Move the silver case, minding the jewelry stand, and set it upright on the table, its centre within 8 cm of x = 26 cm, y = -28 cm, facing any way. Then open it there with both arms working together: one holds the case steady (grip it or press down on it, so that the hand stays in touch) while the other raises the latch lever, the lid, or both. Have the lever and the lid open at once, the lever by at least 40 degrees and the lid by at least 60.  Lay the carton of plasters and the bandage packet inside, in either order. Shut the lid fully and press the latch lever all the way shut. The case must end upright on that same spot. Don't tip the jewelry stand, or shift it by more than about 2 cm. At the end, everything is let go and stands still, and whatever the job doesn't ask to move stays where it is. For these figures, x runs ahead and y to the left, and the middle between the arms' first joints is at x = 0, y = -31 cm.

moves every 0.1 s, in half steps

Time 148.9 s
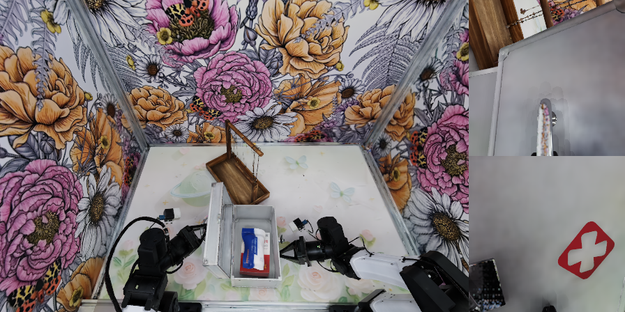C550 R532704312407538502537592493000 L476673324565532569544410500008

R492484503508498506500 L555460489497510532492
R489484504510496507500 L558464488499510539492
R489484504510496507500 L557474490501506544492
R489482504510496507500 L551480492502504546492
R489482504510496507500 L550486495503502549492
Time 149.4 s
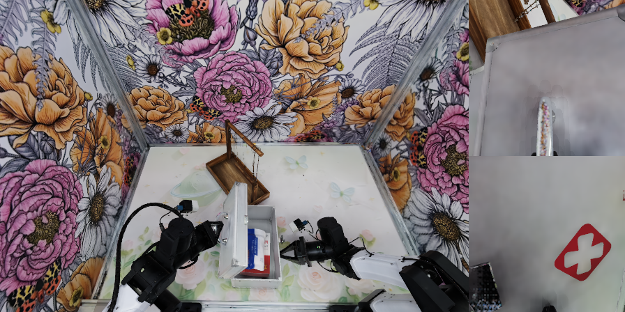C550 R532704311407538502538592492000 L487668323556550566568427499008

R489482504510496507500 L549492497504500552492
R489482504510496507500 L548494499504500552492
R489482504510496507500 L548496499506498553492
R489482504510496507500 L546500500506498553492
R489482504510496507500 L545502502506496551492
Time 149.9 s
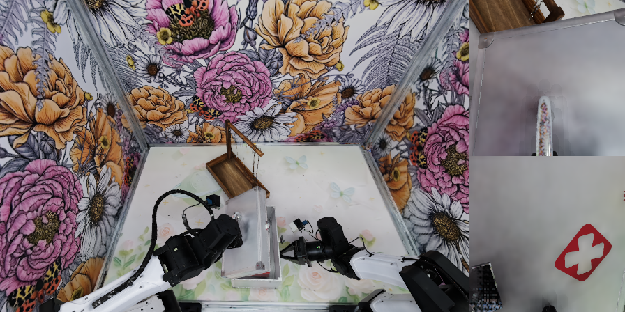C550 R532704311407538502538592492000 L497668323538565566588452497008

R491482505510496507500 L544504504508496551492
R493484506508498506500 L541506505508494551492
R497488503505498504500 L543514506509494550492
R497492501 L543516507511492546492
R498494499 L531508509511492531492
